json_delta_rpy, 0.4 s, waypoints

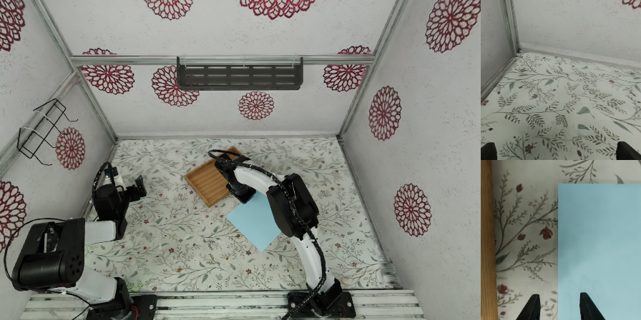R 380 -76 35, 21 -16 -97, -71 -70 -4, 33. L 399 363 121, 94 15 -29, 18 -98 9, 92. Camera -134 -55 875, 64 -1 -77, -1 -100 0

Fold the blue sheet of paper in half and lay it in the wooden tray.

{"right": {"position": {"x": -8.6, "y": -4.6, "z": -40.9}, "rotation": {"roll": -1.7, "pitch": 1.8, "yaw": -0.5}}, "left": {"position": {"x": 0.1, "y": 0.0, "z": 0.3}}}
